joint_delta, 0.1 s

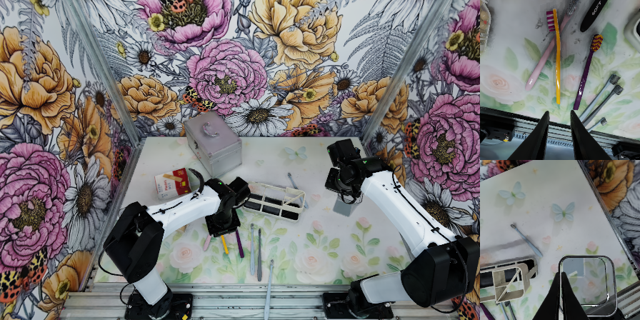R joints 15 81 74 -61 20 36, 317 -283 206, 41 -25 -88, -45 -89 4, 5. L joints -42 96 67 -63 0 -60, 210 111 89, -1 0 -100, 31 -95 -1, 31. Camera -140 55 883, 65 0 -76, 0 -100 0

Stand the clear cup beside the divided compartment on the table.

R429434428578461415495 L500500500500500500501
